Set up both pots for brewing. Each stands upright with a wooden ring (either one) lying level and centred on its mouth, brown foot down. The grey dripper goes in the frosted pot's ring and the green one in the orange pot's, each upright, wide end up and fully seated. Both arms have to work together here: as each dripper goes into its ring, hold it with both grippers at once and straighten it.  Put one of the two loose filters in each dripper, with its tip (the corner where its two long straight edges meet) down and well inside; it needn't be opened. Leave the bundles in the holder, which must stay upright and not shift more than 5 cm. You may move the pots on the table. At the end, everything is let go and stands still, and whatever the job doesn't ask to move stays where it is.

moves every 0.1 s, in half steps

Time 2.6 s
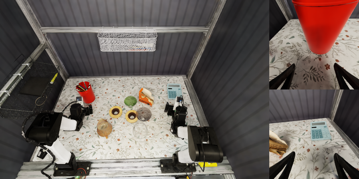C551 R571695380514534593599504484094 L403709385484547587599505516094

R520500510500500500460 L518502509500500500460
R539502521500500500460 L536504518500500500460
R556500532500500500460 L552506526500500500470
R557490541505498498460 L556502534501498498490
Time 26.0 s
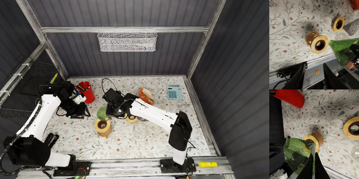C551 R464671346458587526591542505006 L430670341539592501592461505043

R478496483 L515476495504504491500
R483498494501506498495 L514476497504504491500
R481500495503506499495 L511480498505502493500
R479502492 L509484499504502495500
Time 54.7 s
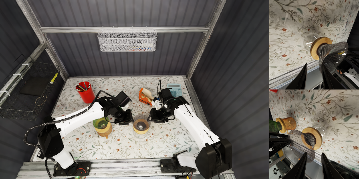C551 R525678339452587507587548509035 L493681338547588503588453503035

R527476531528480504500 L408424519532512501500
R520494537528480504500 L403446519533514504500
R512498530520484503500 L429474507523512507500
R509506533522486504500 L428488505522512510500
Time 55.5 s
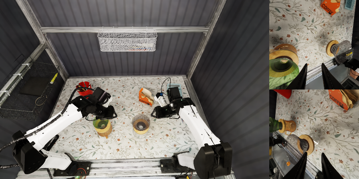C551 R530678348446582520582546533035 L469673344544587521590458489035

R507516545524486505500 L428480503533516508500
R509522550528484506500 L411486503534516511500
R507518539519488505500 L433480507529512507500
R506516541523486507479 L438478505533514508493
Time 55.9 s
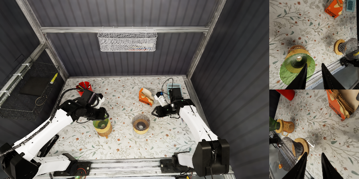C551 R531681354443578525579544544030 L457673344541586529591463481034

R507514543527484508479 L432482498535516509493
R510522548529484507488 L419486493537516510495
R509524550531482508500 L414480489543516512500
R507524554535480509500 L421476483547520511500
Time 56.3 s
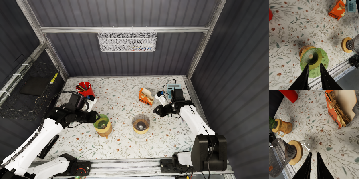C551 R533685359438572531574540555014 L444673342538583540592471474028

R508520552535482509500 L430480480543522512500
R507522554537480510500 L436480472543522512500
R509520557540478508500 L441482463543524512500
R507518550535480509500 L455486462536524511500
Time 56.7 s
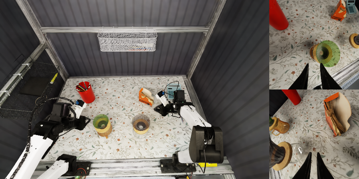C551 R535689365433566535568534565014 L432672338535577553592480467028

R510522553540480508500 L460486453538526512500
R511524557543476510500 L467488445537528514500
R514530565547474511500 L471494440534526513500
R516532566549474512500 L486492439532528512500
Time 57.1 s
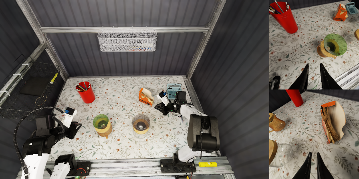C551 R538696374426555539558523578014 L421671330531567567593494463028

R508516548539480510500 L509492459522530508500
R505508544540480508500 L522496474514528503500
R505504543537480510500 L529494485508526501500
R508512541533482508500 L521490491509518499500
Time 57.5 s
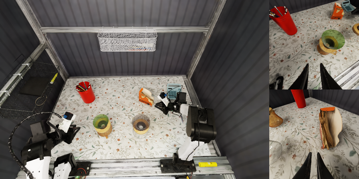C551 R539700379421545540550511586014 L421672326534565568590499456028

R510506536525488507500 L517490494507514498500
R505498532523490507500 L515490495507510498500
R501494530521490508500 L510490495506508500500
R501500530517492506500 L507492498504504500500
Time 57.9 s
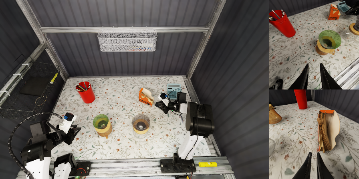C551 R539702383418539541545502589014 L422671326537564568588500452028

R502506529514494507500 L503496499
R503506527512494507500
R503506527512494507500
R505504526511494504500
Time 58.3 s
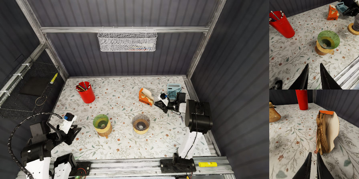C551 R538704385416535540542497591014 L423671325538563567587500451028

R506500519507496505500
R505498515
R505500510
R505502508
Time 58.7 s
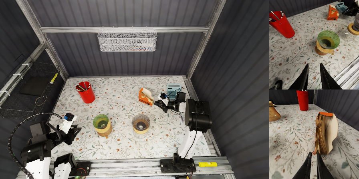C551 R538703386415534540540494591014 L423671325538563567587500451028

R505502508
R505504508
R504504506
R503502503
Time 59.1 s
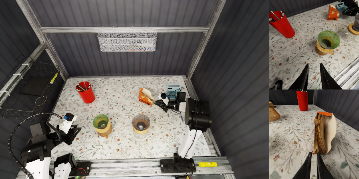C551 R539704387414533540541495591014 L423671325538563568587500451028

hold
hold
hold
hold
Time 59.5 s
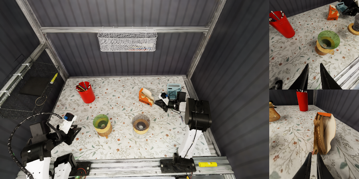C551 R539703388414533540540494591014 L423670325538563568587500451028

hold
R485508505
R471514515
R466516517
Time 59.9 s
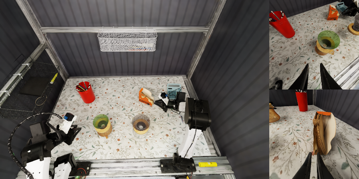C551 R538705388414532539541498591014 L423670325538563568587500451028

R465512519503502497500
R478506519504504495500
R489504517505506493500
R495506513504506495500
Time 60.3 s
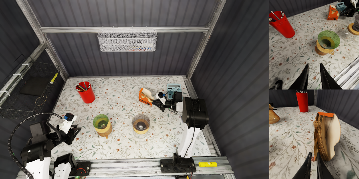C551 R534705390413531539540498592014 L423670325538563568587500451028

R498508510504506495500
R497508507502504494500
R496508505502504494500
R497508503502504494500
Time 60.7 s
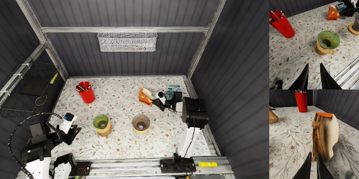C551 R534705390414531540541497591014 L423670325538563568587500451028

R497508503502504494500
R500508500501502496486
R501506498499502497486
hold
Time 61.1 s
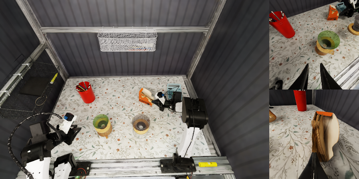C551 R534706391415533541542496591001 L423670325538563568587500451028

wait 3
R507500494
R512498492
R516480491
R518464487
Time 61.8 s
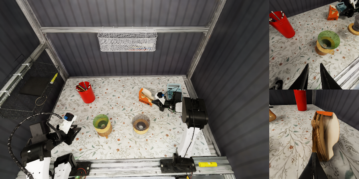C551 R534706390415533541542496591001 L423670325538563568587500451028

R526436482
R536410479
R542388479
R542376479506496502500
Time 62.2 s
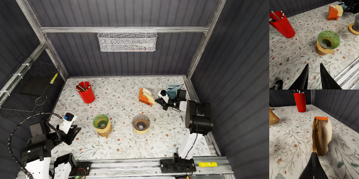C551 R540696388417536543544496590001 L423670325538563568587500451028

R533372474505494504500
R526374465500492504500
R504364456498492506500
R488354453497492503499
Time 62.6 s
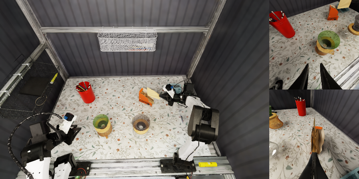C551 R545679386418537543544494589001 L423670325538563568587500451028

R462350447495494502499
R448352446496494500499
R425368444491496496499
R418382446488500493499
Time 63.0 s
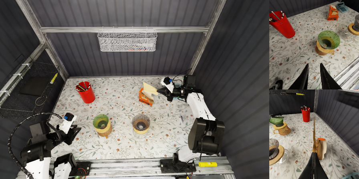C551 R535658380417538540540492591001 L423670325538563568587500451028

R409400447486504491499
R406410448485506490499
R415430453487508489499
R427444462489510489499
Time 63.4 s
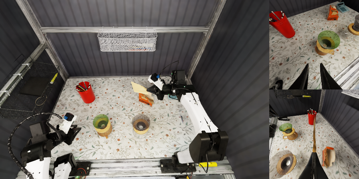C551 R518646371418546535537494593001 L423670325538563568587500451028

R438454466490512488499
R437460468492512488499
R435458467496512488499
R435462467496512488499
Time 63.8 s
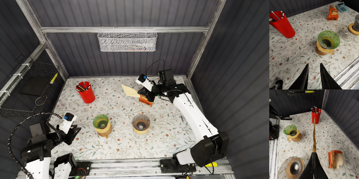C551 R504644365423554532536497593001 L423670325538563568587500451028

R437468468496512488499
R437472470498512489499
R435482474497512486499
R434496475493512485499
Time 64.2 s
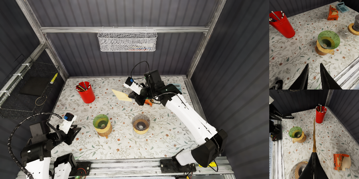C551 R492643357427562530536497593001 L423670325538563568587500451028

R436498478494512483499
R436500476496512483499
R437502474496512483499
R440504473495512485499
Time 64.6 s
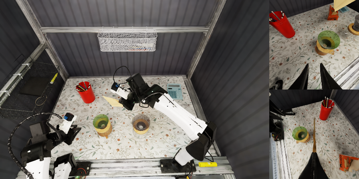C551 R479647351435571527536497593001 L423670325538563568587500451028

R440506473495512485499
R442508472494512483499
R443508470494510483499
R449508472493510485499
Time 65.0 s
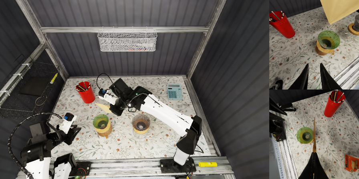C551 R467652344444579524537497593001 L423670325538563568587500451028

R465504480496510488499
R474498484497510490499
R478490485498508493499
R477486487498506495499
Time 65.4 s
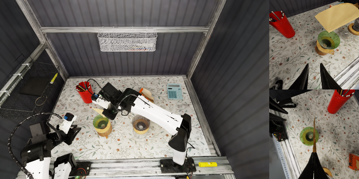C551 R462655340451584522538498592002 L423670325538563568587500451028

R479486488498504495499
R485490490498504495499
R488490491
R490490492499504497499
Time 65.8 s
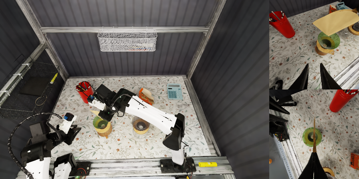C551 R459656337455587521539498592002 L423670325538563568587500451028

R493486497
R491480496500502500499
R489480494499502497499
R489478494
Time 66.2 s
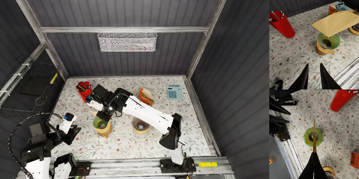C551 R457655336457588521539498592002 L423670325538563568587500451028

R495484496
R503488499
R503486503
R500484504
